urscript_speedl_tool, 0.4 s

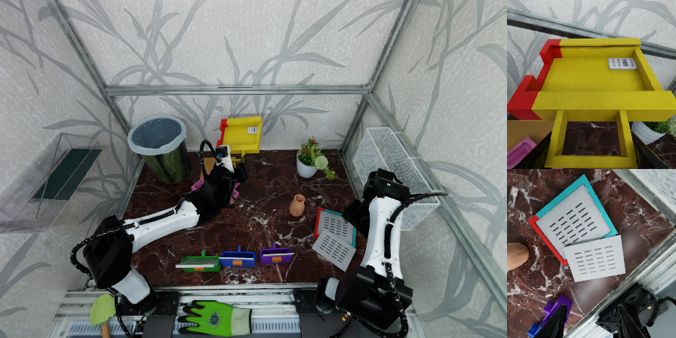R 339 679 310, 5 99 10, 60 5 -80, 45. L -66 580 527, 19 8 98, 96 -23 -17, 64. Camera 893, 0 77 64, 100 0 0

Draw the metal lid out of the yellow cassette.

speedl(in_tool([0.000, 0.000, 0.000, 0.00, 0.00, 0.00]), a=5) # right
rq_move(132) # right
speedl(in_tool([0.000, 0.001, 0.000, 0.00, -0.01, 0.00]), a=5) # left
rq_move(116) # left
